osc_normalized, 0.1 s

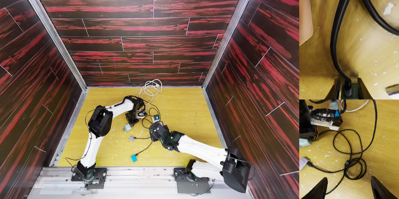R 233 -103 136, 67 21 -72, 30 -95 0, 71. L 337 83 18, -10 15 -98, -85 -53 0, 29. Camera -128 -64 891, 63 1 -78, 0 -100 -1

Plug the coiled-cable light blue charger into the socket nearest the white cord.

[0.000, 0.000, 0.000, 0.000, 0.000, 0.000, -0.53, 0.000, -0.001, -0.009, 0.001, -0.001, 0.008, 0.48]
